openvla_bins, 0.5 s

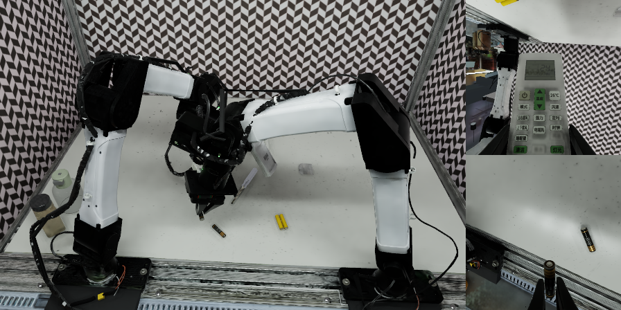R -69 119 777, -29 73 61, 92 3 39, 9. L 46 -34 859, 86 48 -16, 42 -51 75, 53. Camera 707, 0 -75 -66

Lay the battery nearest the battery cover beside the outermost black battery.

112 140 160 130 130 89 18 128 128 128 128 128 128 33
